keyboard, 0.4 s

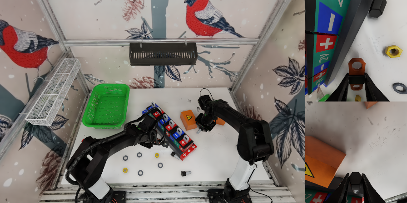R 296 818 468, -1 100 7, 72 6 -69, 26. L 1 823 399, 31 90 32, -35 42 -84, 31. Camera 887, 0 77 64, 100 0 0

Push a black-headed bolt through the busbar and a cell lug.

R> a31 r25 w1 e3 j4 x26 L> d17 r17 s2 i11 e5 l7 x31
